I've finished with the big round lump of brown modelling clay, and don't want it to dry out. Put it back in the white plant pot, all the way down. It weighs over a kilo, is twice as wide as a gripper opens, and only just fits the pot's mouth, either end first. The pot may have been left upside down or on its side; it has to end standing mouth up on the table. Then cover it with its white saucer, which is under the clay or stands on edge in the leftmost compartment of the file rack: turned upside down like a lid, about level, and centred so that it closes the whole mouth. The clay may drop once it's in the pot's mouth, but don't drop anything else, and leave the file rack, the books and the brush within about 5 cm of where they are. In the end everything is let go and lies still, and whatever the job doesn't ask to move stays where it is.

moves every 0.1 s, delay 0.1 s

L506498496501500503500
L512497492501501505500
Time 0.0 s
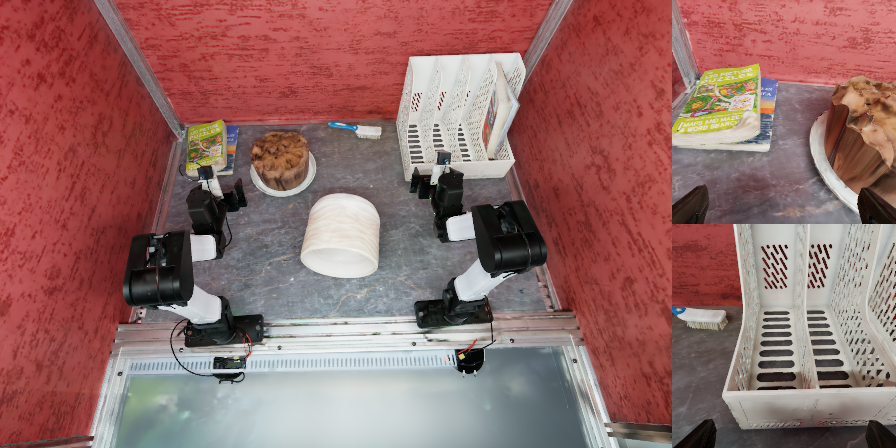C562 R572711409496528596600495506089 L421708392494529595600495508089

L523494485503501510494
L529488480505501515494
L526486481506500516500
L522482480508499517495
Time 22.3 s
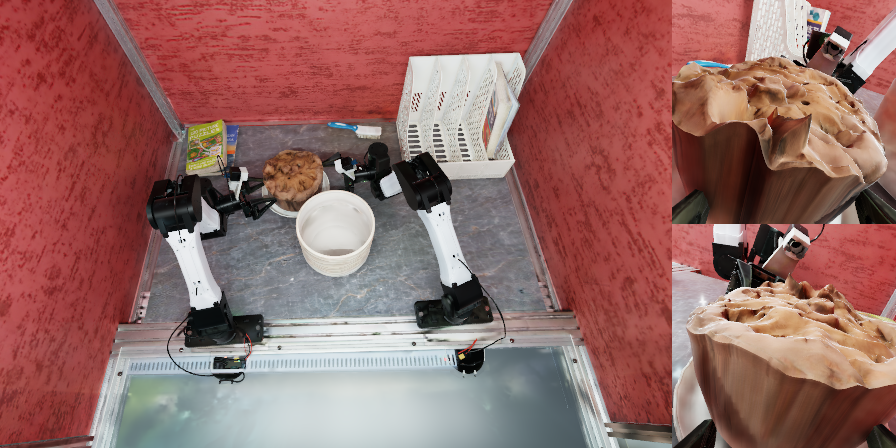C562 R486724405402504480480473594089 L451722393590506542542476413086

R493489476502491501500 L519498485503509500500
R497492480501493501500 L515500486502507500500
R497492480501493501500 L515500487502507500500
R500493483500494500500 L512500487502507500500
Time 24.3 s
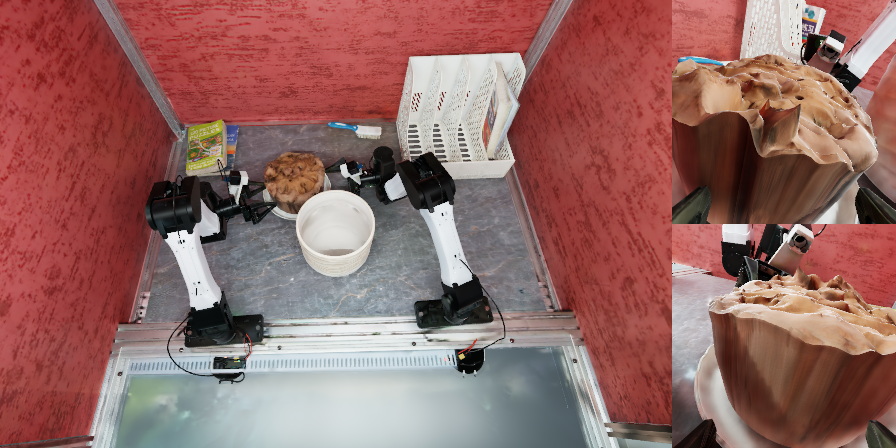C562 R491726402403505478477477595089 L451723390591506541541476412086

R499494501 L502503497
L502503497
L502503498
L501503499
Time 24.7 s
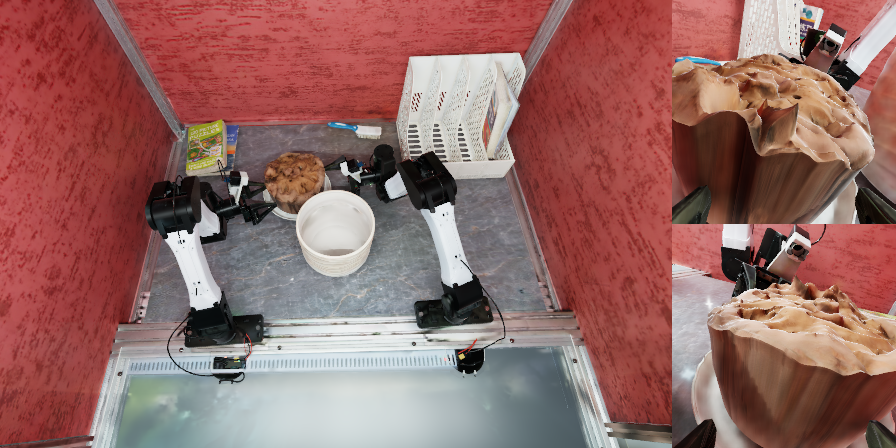C562 R490724402403504478478475594089 L451723390591506540540476412086

L501503499
L500503500
L500502500
L500502500
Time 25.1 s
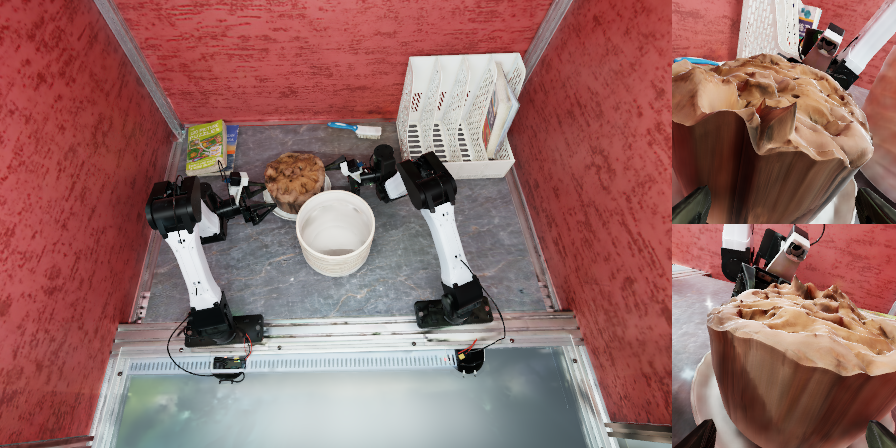C562 R490724402403504478478475594089 L451723390592505540540476411086

L500502500
L500502500
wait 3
R497501502 L500501503
R494501504499500502500 L501501506
R488501505499498503500 L504501510499500500500
R483502504500497505500 L506500513499501500500
R480509495498495503500 L511499510500502500500
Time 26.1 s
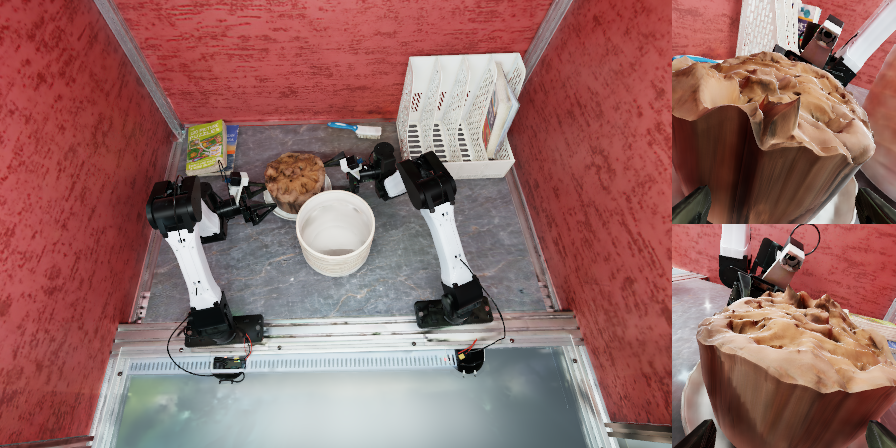C562 R489720404403502478478473594089 L451724390592505539539475411086

R478513484497493501500 L515496506501504500500
R479506481499493501500 L516491503504505501500
R477500480502493502500 L517487503507506501500
R478490480507493504500 L518481501510506501500
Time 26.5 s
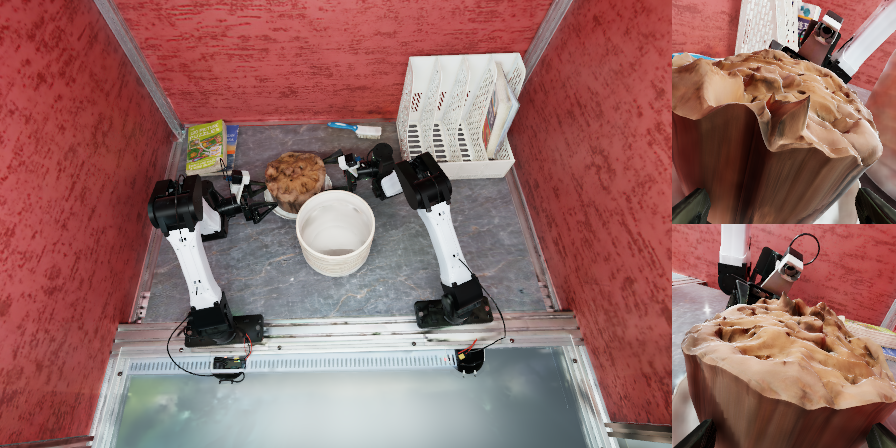C562 R488720405403500477478473594089 L452724391592506538538474411086

R479482480512493506500 L518474499514507501500
R480475478515493507500 L520469497517507502500
R482468476518494508500 L521464494520508502500
R482463475518494507500 L521456493521508502500
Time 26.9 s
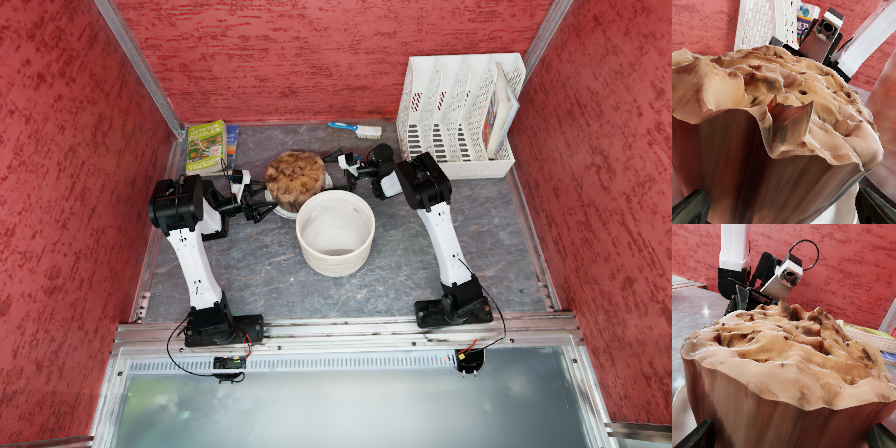C562 R488718404403498477479471593089 L452724391593505538538474411086

R481457474517493507500 L521449493521508502500
R482445477516493506500 L522437495522508502500
R482437480515494506500 L523427497523509502500
R485431482513495505500 L526417498524510502500
